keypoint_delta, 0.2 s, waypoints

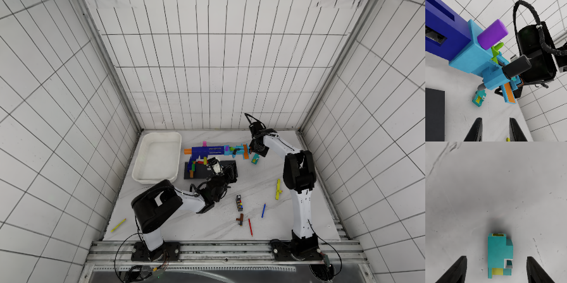R 271 823 621, 16 93 33, 87 3 -50, 56. L 96 714 453, 48 10 87, 61 -75 -25, 22. Camera 893, 0 76 65, 100 0 0

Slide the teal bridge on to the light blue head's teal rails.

R501512501496503496504501492 L500500500497504501502497499
